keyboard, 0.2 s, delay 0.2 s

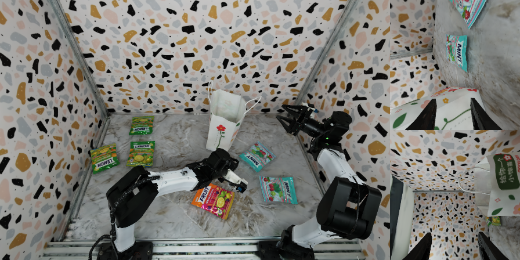R 354 541 551, -77 -2 64, -3 100 -1, 57. L 184 745 431, 69 53 50, -43 85 -31, 41. Camera 895, 1 76 64, 100 -2 0

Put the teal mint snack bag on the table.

esc
